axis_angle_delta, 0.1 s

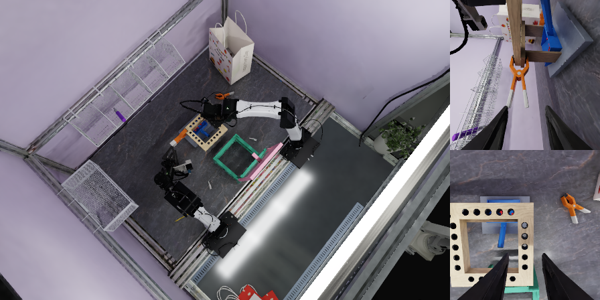R 373 -75 159, 35 -2 -94, -6 -100 0, 49. L 434 174 103, 56 -83 -5, -7 1 -100, 53. Camera -11 290 1498, 18 -20 -96, -74 -67 0

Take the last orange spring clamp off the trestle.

right position: 0.5 0.0 -1.7; rotation: 0.66 0.63 0.41 1.1; gripper: 4.8
left position: 1.0 -0.7 1.2; rotation: -0.29 -0.92 0.24 3.2; gripper: 5.4
